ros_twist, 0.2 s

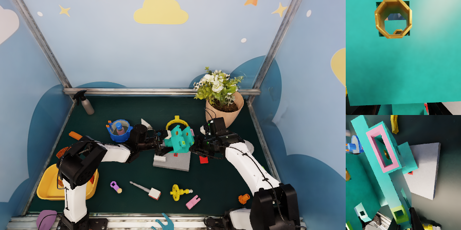R 290 -155 150, 28 57 -77, -12 -78 -61, 13. L 357 -63 106, 25 -93 -27, -96 -21 -16, 68. Camera -117 -63 898, 63 0 -77, 0 -100 0

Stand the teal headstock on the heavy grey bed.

right_twist: {linear: {x: 0.000, y: 0.000, z: 0.000}, angular: {x: 0.00, y: 0.00, z: 0.00}}
right_gripper: {position: 0.000}
left_twist: {linear: {x: 0.009, y: -0.026, z: -0.007}, angular: {x: 0.00, y: 0.00, z: 0.00}}
left_gripper: {position: 0.070}
